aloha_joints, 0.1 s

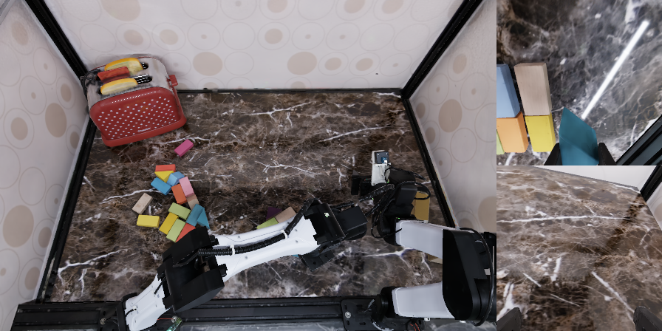R joints -4 88 22 37 3 -11, 376 -343 63, 86 -12 -49, -3 -98 19, 93. L joints -71 127 110 -69 0 -10, 146 -116 74, 2 -7 -100, -88 -48 1, 28. Camera -13 44 836, 48 -2 -88, -2 -100 1
[-1.236, 2.208, 1.914, -1.209, 0.001, -0.166, 0.30, -0.063, 1.537, 0.391, 0.638, 0.049, -0.191, 1.00]

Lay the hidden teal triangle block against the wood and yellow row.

[-1.241, 2.274, 1.895, -1.184, -0.002, -0.206, 0.22, -0.063, 1.537, 0.391, 0.638, 0.049, -0.191, 1.00]
